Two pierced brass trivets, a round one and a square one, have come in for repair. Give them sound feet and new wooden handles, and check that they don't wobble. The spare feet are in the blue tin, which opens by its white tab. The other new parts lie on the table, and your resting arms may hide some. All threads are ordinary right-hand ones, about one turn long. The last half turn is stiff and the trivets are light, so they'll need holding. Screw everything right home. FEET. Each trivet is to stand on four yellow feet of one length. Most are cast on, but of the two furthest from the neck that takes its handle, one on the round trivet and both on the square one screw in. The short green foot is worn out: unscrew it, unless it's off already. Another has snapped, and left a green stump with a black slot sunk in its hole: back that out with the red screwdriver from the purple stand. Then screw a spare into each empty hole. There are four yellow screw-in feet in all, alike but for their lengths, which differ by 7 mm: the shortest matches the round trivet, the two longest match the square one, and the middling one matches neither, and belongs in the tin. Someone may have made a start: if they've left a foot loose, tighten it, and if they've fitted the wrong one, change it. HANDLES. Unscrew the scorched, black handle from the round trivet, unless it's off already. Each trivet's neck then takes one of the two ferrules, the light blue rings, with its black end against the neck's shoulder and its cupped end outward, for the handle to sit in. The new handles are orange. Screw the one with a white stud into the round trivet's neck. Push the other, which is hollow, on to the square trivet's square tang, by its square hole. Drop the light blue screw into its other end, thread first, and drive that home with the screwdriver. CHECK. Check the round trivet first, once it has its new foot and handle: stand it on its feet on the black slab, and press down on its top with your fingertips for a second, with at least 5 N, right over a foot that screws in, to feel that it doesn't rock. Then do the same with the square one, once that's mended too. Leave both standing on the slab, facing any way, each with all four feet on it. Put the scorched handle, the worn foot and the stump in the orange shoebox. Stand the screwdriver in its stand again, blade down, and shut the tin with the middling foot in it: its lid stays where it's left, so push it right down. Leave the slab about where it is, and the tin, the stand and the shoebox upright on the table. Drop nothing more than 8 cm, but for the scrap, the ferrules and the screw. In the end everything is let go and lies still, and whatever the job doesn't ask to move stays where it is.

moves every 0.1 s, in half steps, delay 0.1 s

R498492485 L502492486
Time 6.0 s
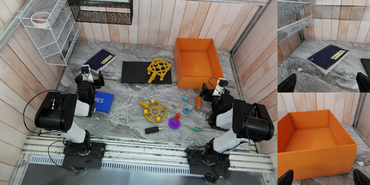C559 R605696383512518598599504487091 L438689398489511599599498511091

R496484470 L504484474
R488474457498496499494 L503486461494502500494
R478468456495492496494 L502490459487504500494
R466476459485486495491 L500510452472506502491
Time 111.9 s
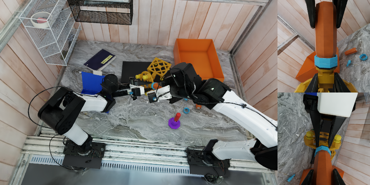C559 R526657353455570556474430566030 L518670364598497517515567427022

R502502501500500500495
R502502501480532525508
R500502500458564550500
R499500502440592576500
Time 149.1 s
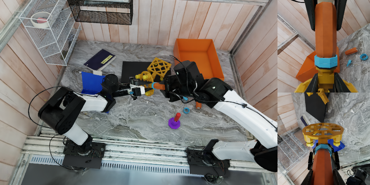C559 R528657355451569553510565425036 L519669364598496518516568428022

R499504498494506505512 L502508494495502503490
R494504492 L504524495488504507490
R492504491 L504528495485504508490
R494502492 L504528495485504508490
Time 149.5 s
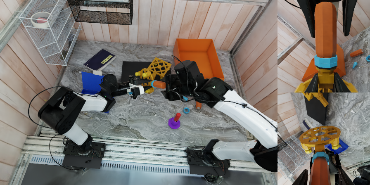C559 R529657356452569555504564423048 L518666365598492518518570431022

R503492484504490495500 L504526495485504508490
R511480476507482490500 L504524495487502509490
R518468468513476485500 L504520495490502505490
R521454463518470480500 L501510496493502504490
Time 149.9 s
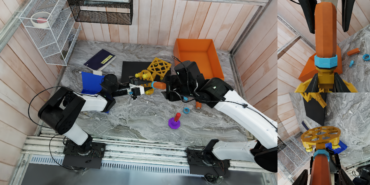C559 R530657354453570553505563422048 L518669365598497518516568428022

R522446461526464476500
R522448461529458471500
R517466472528458469500 L501496498
R511480483526462468500 L501492498
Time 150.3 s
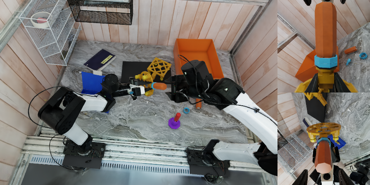C559 R533650349451569554507564424048 L518671365598499518515566426022

R505490489526464470500 L500494500
R502492492525464472500 L498494499
R501490496526466474500 L500496500
R499488496526466474500 L500496500
